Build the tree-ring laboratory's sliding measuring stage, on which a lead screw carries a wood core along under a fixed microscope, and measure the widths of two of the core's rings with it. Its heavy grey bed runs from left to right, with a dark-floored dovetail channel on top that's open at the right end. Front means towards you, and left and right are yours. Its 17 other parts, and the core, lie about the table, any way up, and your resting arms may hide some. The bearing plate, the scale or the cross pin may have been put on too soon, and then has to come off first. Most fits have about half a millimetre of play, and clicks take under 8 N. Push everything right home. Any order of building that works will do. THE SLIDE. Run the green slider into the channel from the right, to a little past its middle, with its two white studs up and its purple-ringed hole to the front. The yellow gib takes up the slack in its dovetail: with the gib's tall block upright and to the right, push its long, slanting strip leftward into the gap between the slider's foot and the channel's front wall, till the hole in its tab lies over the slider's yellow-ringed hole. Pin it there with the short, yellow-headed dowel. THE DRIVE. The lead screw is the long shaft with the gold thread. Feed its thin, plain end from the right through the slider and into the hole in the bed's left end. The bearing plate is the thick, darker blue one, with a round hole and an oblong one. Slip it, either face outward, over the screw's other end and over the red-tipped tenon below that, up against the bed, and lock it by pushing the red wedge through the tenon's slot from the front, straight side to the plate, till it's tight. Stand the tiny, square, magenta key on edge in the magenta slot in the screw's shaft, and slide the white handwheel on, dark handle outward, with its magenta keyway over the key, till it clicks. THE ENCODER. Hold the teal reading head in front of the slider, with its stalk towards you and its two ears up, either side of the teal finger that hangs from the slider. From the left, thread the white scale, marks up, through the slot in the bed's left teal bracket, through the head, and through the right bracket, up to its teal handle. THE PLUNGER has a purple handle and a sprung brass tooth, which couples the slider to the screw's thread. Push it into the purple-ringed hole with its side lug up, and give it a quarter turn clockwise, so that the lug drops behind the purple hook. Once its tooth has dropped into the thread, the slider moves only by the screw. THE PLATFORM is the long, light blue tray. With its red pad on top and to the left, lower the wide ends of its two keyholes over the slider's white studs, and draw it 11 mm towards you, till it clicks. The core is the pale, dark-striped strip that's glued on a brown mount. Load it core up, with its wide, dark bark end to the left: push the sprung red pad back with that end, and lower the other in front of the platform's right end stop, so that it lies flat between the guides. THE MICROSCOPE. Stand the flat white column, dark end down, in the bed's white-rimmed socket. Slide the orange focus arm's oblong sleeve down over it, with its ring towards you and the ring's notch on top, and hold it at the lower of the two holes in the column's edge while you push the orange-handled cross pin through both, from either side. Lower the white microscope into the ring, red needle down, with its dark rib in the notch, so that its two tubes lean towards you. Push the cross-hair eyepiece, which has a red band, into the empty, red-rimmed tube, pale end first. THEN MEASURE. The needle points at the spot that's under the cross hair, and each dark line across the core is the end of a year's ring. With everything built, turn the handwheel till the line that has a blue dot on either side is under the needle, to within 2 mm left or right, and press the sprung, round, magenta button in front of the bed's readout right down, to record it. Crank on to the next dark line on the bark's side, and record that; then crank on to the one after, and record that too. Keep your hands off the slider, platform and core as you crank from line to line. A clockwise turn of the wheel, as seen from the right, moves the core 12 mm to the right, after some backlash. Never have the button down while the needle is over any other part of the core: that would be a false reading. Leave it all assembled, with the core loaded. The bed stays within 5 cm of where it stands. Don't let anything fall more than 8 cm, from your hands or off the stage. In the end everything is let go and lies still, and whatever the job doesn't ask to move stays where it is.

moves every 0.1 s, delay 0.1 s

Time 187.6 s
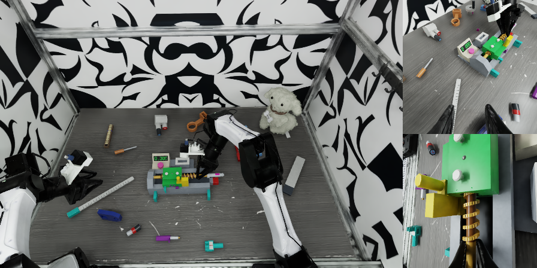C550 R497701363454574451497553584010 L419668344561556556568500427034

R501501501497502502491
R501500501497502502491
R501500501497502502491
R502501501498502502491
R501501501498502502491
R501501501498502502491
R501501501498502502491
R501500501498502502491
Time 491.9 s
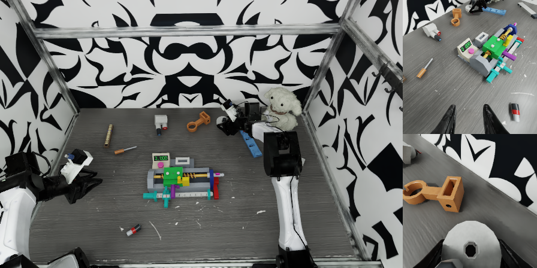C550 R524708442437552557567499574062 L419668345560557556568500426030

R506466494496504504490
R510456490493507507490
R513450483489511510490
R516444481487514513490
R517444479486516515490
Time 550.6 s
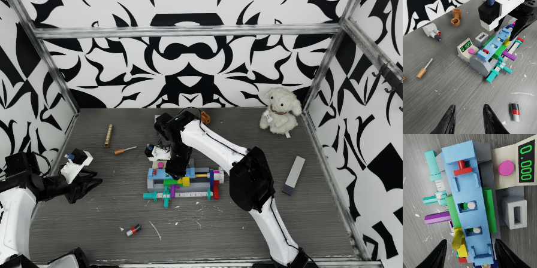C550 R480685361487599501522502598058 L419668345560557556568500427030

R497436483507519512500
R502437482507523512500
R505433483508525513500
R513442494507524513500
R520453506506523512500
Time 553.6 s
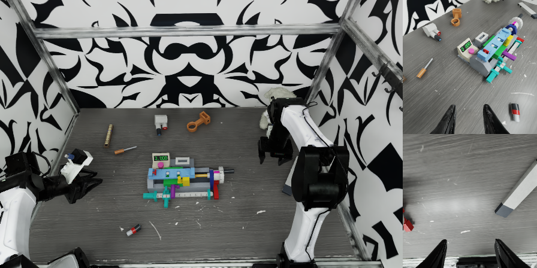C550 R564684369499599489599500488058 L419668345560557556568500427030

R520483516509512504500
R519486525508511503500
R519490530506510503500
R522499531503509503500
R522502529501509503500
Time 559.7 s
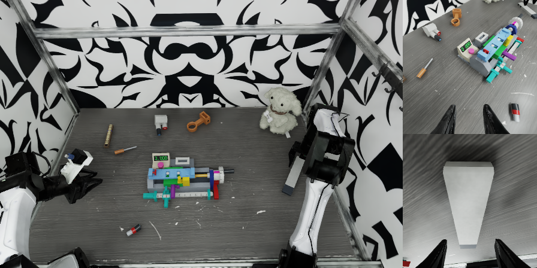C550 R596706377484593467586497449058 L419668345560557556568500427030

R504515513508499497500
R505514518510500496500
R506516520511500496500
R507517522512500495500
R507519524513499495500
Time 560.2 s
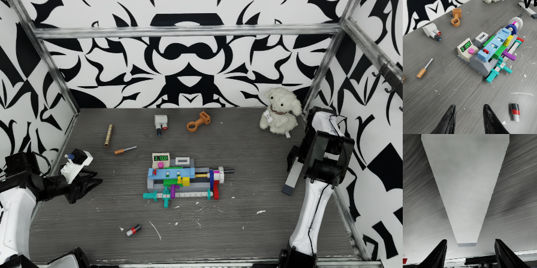C550 R594708372483591462586496450058 L419668345560557556568500427030

R509517527514499494500
R509516529515499494500
R509514529515499494500
R509513529514499495500
R509513529514500495500
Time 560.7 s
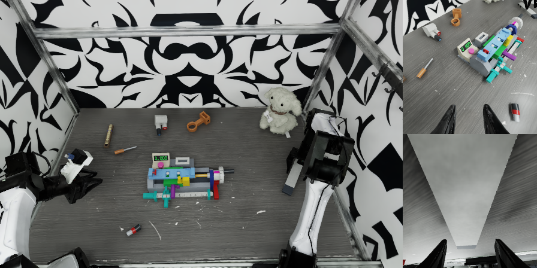C550 R594709372483591462586495450058 L419668345560557556568500427030

R509513529514500495500
R509512528514500495500
R508511525513500495500
R508509523511500496500
R507507520510500496500
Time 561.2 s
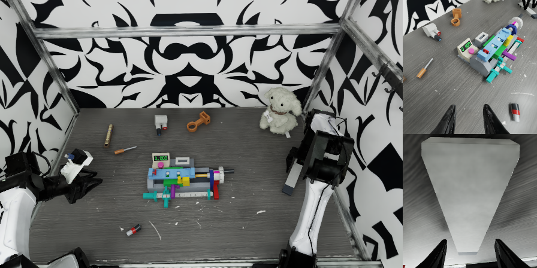C550 R595711374484593466586496450058 L419668345560557556568500427030

R506505517508500497500
R505504513506500498500
R503502508503500498500
R502501504
hold
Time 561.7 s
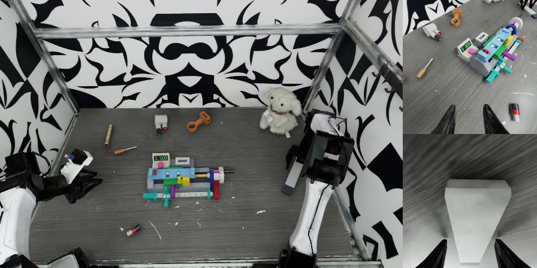C550 R596713378487595473586498450058 L419668345560557556568500427030

hold
hold
R500500500500500500464
R500500500500500500464
R500500500500500500481
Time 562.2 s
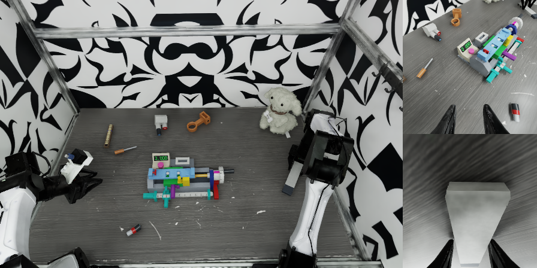C550 R596713379487596473586497450039 L419668345560557556568500427030

R500500500500500500488
R500500500500500500488
R500500500500500500488
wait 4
R500487500
R499474501
R495458502503499498490
R489447499505498497490
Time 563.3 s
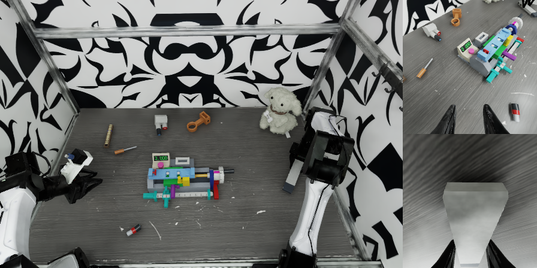C550 R597711380488596475586498450036 L419668345560557556568500427030

R482437496508496495490
R478431496511496493490
R476432495513496492490
R475438492513496492490
R474460498511494491490
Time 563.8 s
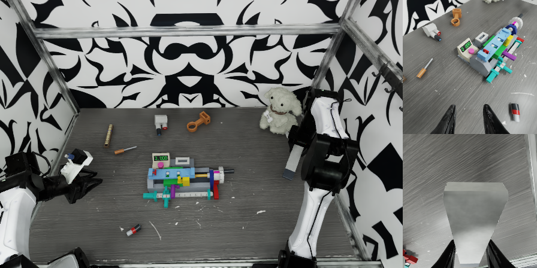C550 R590686383497600491589499454036 L419668345560557556568500427030

R473478506510492490490
R472496518510490489490
R472505528512490488490
R481506527511493489490
R481502529514494489490
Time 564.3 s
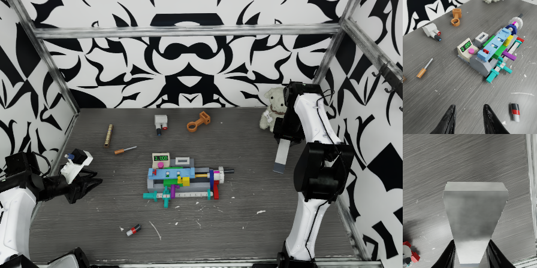C550 R575675386510599507594493468036 L419668345560557556568500427030

R479497530516494489490
R480496528515494490490
R474493529517493491490
R471492529518493491490
R473492526517494492490
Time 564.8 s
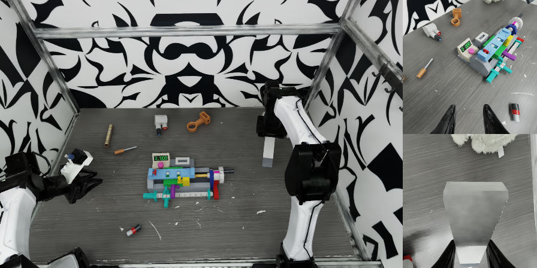C550 R564676394518596522597487478036 L419668345560557556568500427030

R470489526518494492490
R468488525519495493490
R468487524520496493490
R465485522521496495490
R464482522521496495490
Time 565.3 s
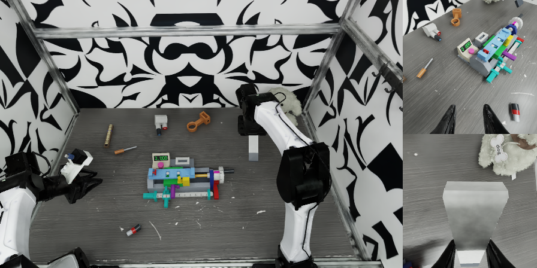C550 R548675399522589539597481487036 L419668345560557556568500427030

R464480521522496496490
R463478518522497497490
R462478515522497498490
R462477514522498499490
R462476511523498500490
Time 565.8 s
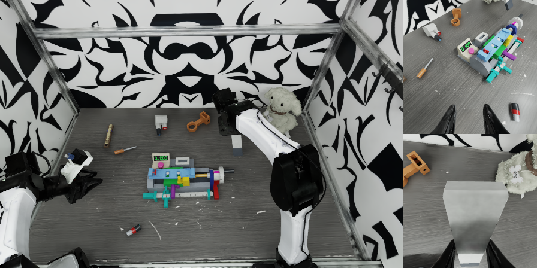C550 R531672401521580556597479494036 L419668345560557556568500427030

R462475509523498501490
R463474506522499502490
R462470505522499504490
R462470502522499505490
R463470500522500505490
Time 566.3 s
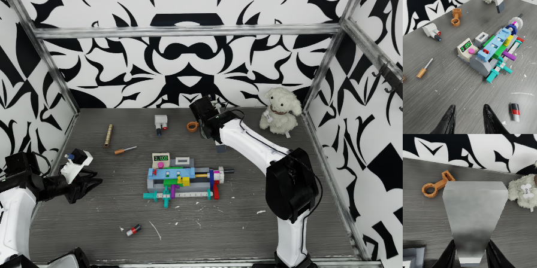C550 R513667400516568571598479498035 L419668345560557556568500427030

R464470497522500506490
R464469495522500507490
R466469492521501508490
R466472490521501510490
R466476488521501511490
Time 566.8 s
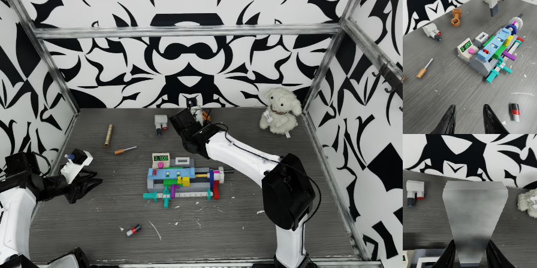C550 R499663395509557582598481502035 L419668345560557556568500427030

R472480489519502511490
R476492491518502512490
R480500493517503512490
R484505494515503512490
R489497499513503511490
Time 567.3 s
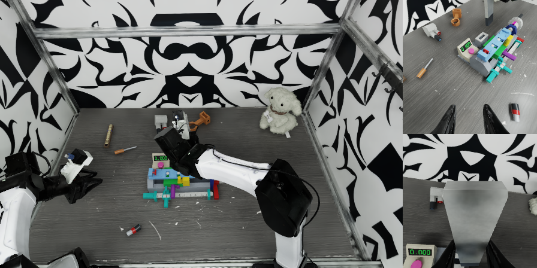C550 R486665386502544590599487504035 L419668345560557556568500427030

R491496501512503511490
R494499502511504510490
R495504500509503509490
R495505499508503508490
R495505500507503507490
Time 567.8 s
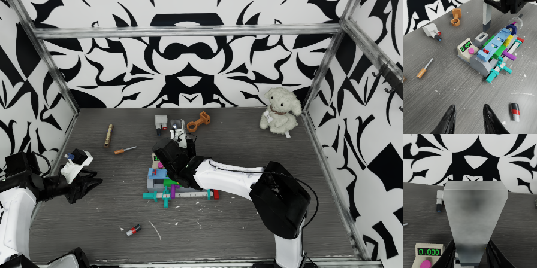C550 R482667383499538593600493504035 L419668345560557556568500427030

R497505502507503506490
R498507503506503505490
R499511503505503504490
R499512504504503503490
R499512504504503503490
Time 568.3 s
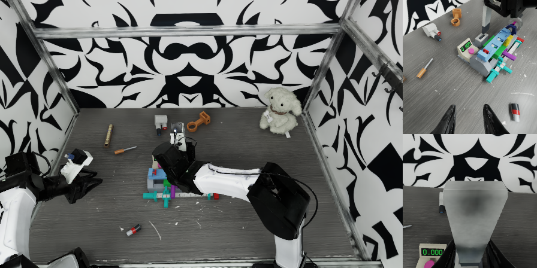C550 R482668382498534594600497504035 L419668345560557556568500427030

R499511504503502503490
R499509503503502503490
R499507503503502502490
R499506504503502502490
R499506503503502502490
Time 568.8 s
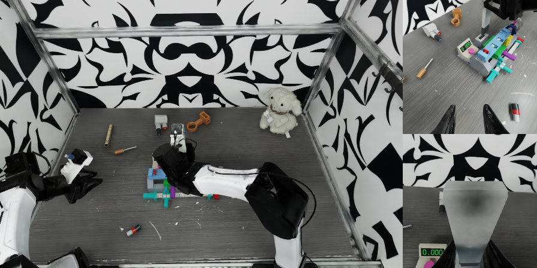C550 R481669383497534594600497504035 L419668345560557556568500427030

R499507503503502502490
R500506503503502502490
R500503502502502502490
R499498502502501502490
R499495501
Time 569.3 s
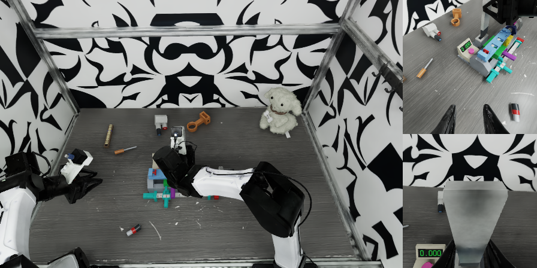C550 R482672383499533595600498502035 L419668345560557556568500427030

R499496501
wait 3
R500502500
R499504500
R499506500
R499508499500499501490
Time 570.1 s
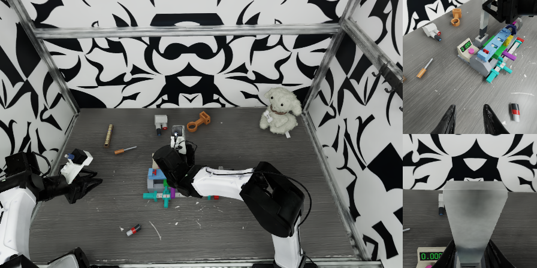C550 R481671383499531595600499502035 L419668345560557556568500427030

R499508499
R500507499
R499505500
R499505500
R499505499
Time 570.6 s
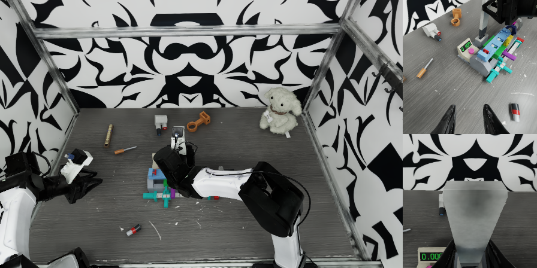C550 R481672383498530595600501502035 L419668345560557556568500427030

R499506499
R499506499
R499504499
R499502500
hold
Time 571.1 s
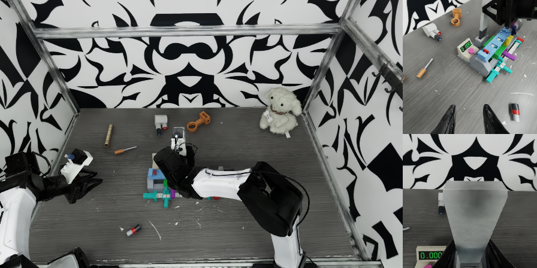C550 R481673383498531595600500502035 L419668345560557556568500427030

hold
hold
hold
hold
hold
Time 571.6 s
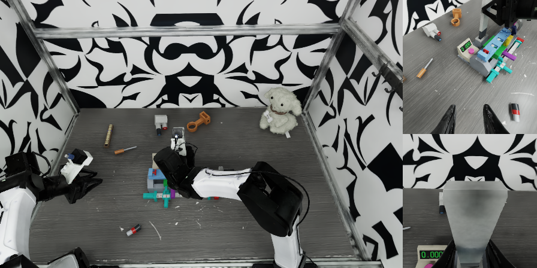C550 R481673383498531595600500503035 L419668345560557556568500427030

R500500500
R501501501
R501502501
R501503501
R501504501
R501505501
R501506501
R502507501
R502507501
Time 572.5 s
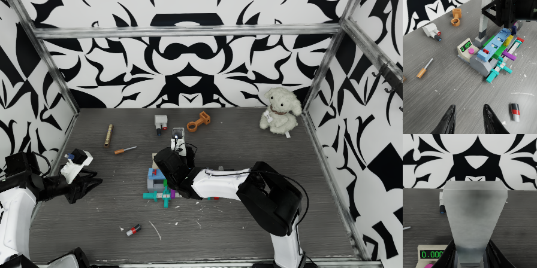C550 R481674383497531595600501503035 L419668345560557556568500427030

R502508501
R501506501
R501506501
R501506501
R501506501
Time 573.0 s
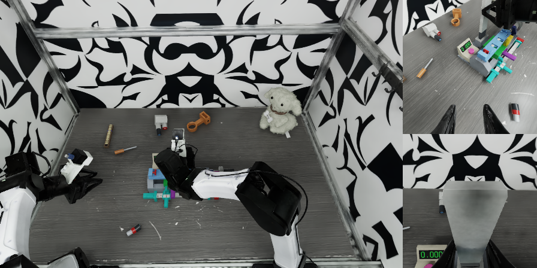C550 R481675383498530595600501502035 L419668345560557556568500427030

R501506501
R501505501
R500504500
hold
hold
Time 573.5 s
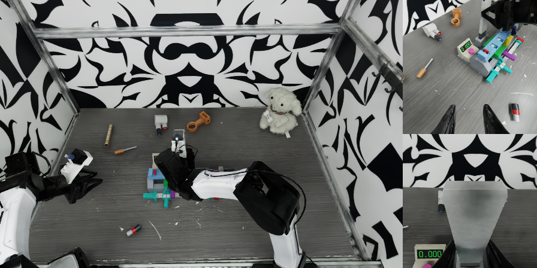C550 R481676384498531595600500502035 L419668345560557556568500427030

R499502499
R499505499
R498507498
R498510498
R498510498
R498509498
R498509498
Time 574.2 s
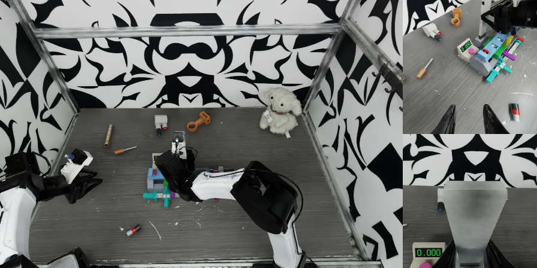C550 R481679384498531595600500502035 L419668345560557556568500427030

R498510498
R498511498
R498511498
R498510498
R498510498
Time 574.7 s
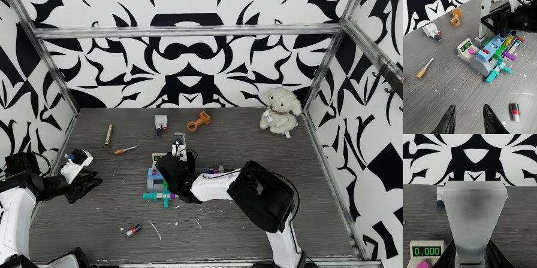C550 R481682384498531595600500502035 L419668345560557556568500427030

R498508498
R498507498
R498505498
R498505498
R498504498
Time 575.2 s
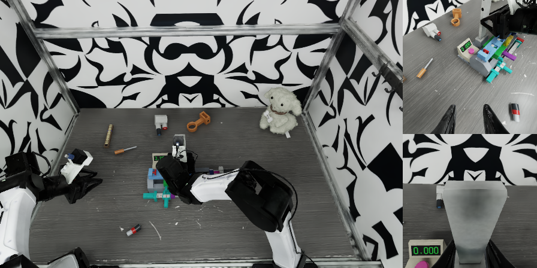C550 R481683384498530595600500502035 L419668345560557556568500427030

R498504498
R499503498
R499503498
R499503498
R499503498
R499503499
R500503499
R500502499
R499502499
R500502499
R500502499
R500502499
R500502499
R500502499
R500503499
R500503499
R501505499498500499490
R501507498
R501509498497499498490
R501511498497499498490
R501511498497499497490
R501512497497499497490
R501510498497499498490
R501507498497499498490
R500503499498500499490
R500499500499500500490
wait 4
R499499499
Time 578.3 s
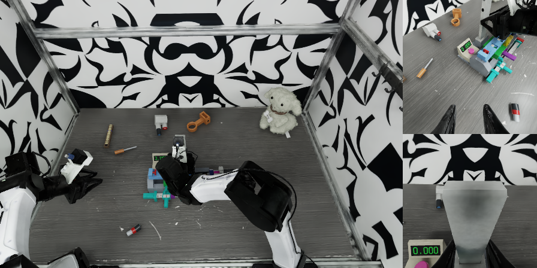C550 R481683383499530595600501501035 L419668345560557556568500427030

R499497498
R499497498
R498497499
R498497499500499501524
R498497499500499501524
R500494500501500500517
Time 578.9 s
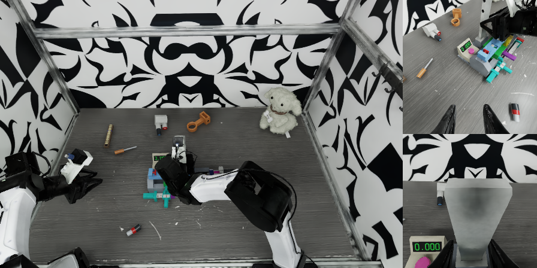C550 R481684383498532595600501502041 L419668345560557556568500427030

R505488505504503500500
R506486506505503501500
R506486506505503501500
R505486505505503501500
R503488504504503500500
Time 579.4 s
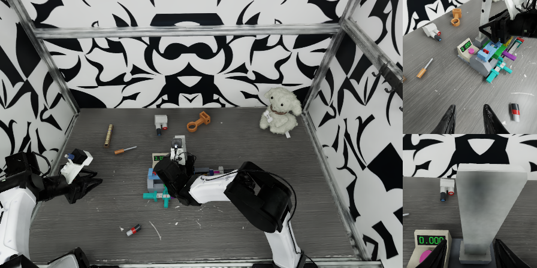C550 R479686381495535594600501505058 L419668345560557556568500427030

R503491503503502500500
R502493502
R500494501
R500496501
R500497501
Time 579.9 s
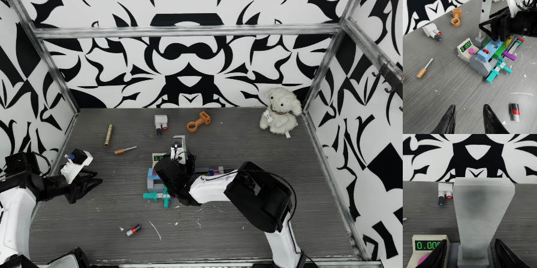C550 R480684382497532595600500503058 L419668345560557556568500427030

R500497501
R500497500
R499497500
R499497500
R499497500
R499498500
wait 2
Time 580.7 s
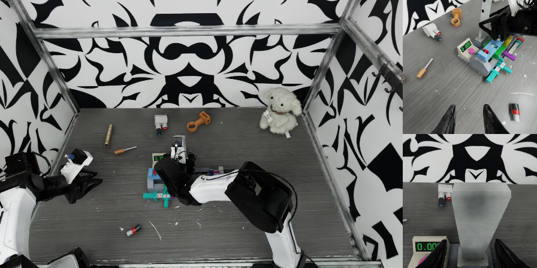C550 R480683382497531595600501502058 L419668345560557556568500427030

hold
hold
R500498496 L493502513496497501512
R501495491500501500500 L486504526491493502512
R502494489 L481504534489491504507
R505493488 L477505539489489506500
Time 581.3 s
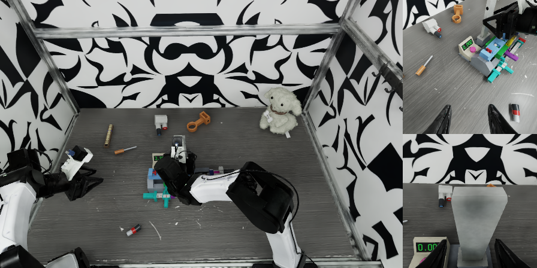C550 R480681382498531595600501502058 L417669348560560554570495428041

R505495485 L475505541490487507500
R506497484 L474508542489486507500
R509497484497500497500 L475511544490484507500
R511495485497500497500 L475512544490484507500
R512493485497500496500 L476512545491483507500
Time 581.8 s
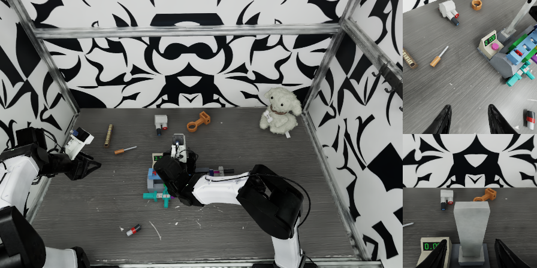C550 R481676379497530595600503502058 L411672361551570551577489438041

R509498488497500497500 L480507534494487506500
R511497485497499496490 L481508534495487506500
R514495482496498495490 L481510536495486506500
R518490479496498495494 L480513545495485506500
R512493483496498496500 L484511535497487506500
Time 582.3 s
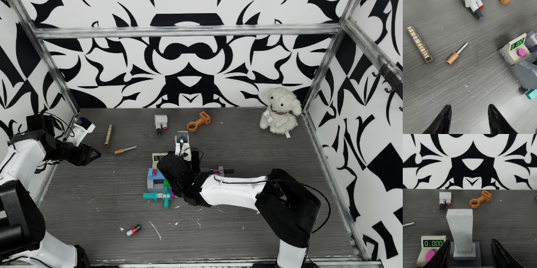C550 R486667375497531595600502503049 L404677375539578549587486453041

R514493481496497496500 L484512535497486506500
R518496478495497494500 L484512537497485506500
R523493474494496493500 L482515546497484507500
R516496479495497495500 L484513536498487506500
R518498478494496495500 L485514534499486506500
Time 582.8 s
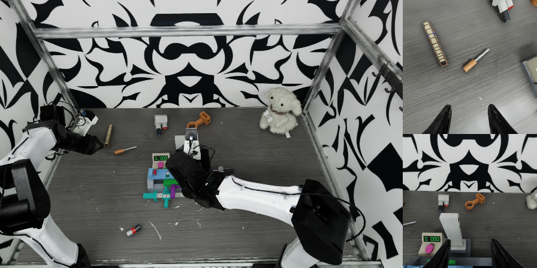C550 R493656368495531595600502504049 L401684388528583548593488467041

R521504476493496493500 L485514536500485506500
R526503471493495492500 L485517545500483507500
R519504477494496494500 L488514536500487506500
R520505477494496494500 L488516535500486506500
R523510476493496493500 L488517536501484506500
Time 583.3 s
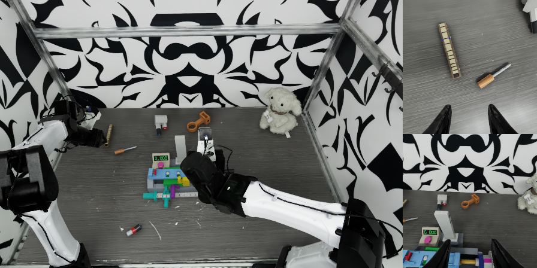C550 R502648361493533594600501507049 L398691399518586548598491481041

R529510472493496492500 L487520543502482507500
R521509478494497494500 L490516533502486506500
R519514484493496493500 L490518532502485505500
R519522489491495491500 L489518535503484506500
R518525491491495491500 L490517537504484506500
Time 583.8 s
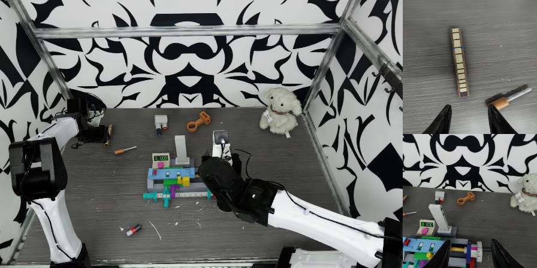C550 R512645353490536593599500511049 L396699410507588548600494496041

R511529506490493491500 L493513526503489505500
R500535521489491490500 L493506514503492504500
R493540529488489489500 L492498511503494504500
R488542532489486491500 L492497510504496504500
R487539533491484493500 L493497509503497503500
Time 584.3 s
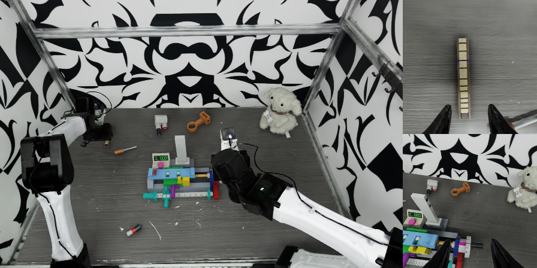C550 R518651359490546588599493514049 L396703415501587549600496505041

R488536536492484495500 L493498509503497503500
R486527525494486497500 L495499507502498503500
R489526525496485498500 L496500505
R493524528497485499500 L498503502
R499528535497485499500 L500503501
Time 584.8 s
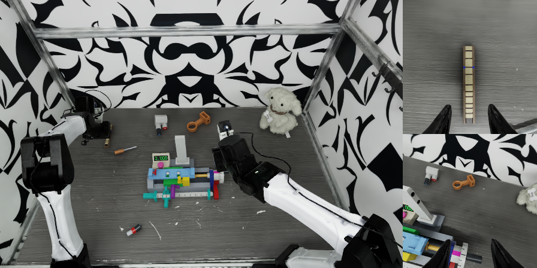C550 R519660371483553583596491526049 L395702417497586551600499507041

R497527526497487498500 L501502500
R497526523498485499500
R502524525500485500500
R507528531500484500500
R505527523499487499500
